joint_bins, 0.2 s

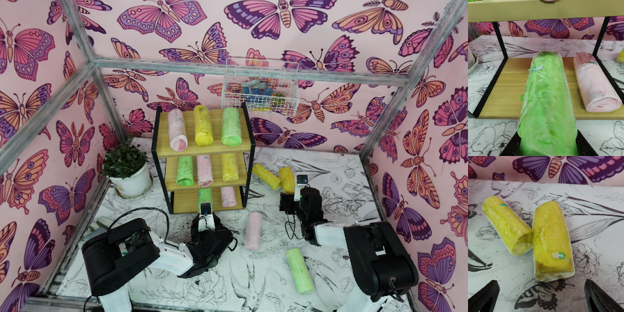R joints 15 101 40 31 6 4, 442 -207 75, 86 12 -50, 13 -99 -2, 84. L joints -54 102 34 32 -60 -30, 323 110 84, 93 19 -30, 19 -98 -3, 40. Camera -102 2 882, 67 3 -75, 7 -100 3

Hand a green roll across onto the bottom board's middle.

125 134 127 139 124 125 241 128 128 128 128 128 128 70
